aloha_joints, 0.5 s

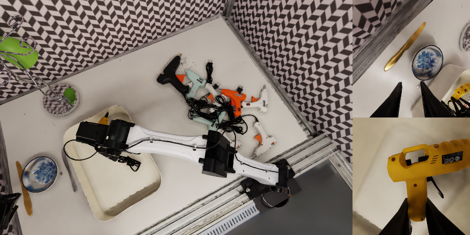R joints 53 147 142 -64 2 15, 353 150 64, 23 26 -94, 60 -79 -7, 31. L joints 38 97 75 -54 18 -10, 311 481 106, 35 -11 -93, 67 -67 33, 35. Camera 146 5 750, 28 -14 -95, -45 -90 0
[0.662, 1.701, 1.301, -0.948, 0.318, -0.182, 0.37, 0.923, 2.565, 2.482, -1.126, 0.031, 0.270, 0.33]

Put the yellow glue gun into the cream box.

[0.662, 1.701, 1.301, -0.948, 0.318, -0.182, 0.38, 0.929, 2.574, 2.413, -1.073, 0.051, 0.271, 0.00]
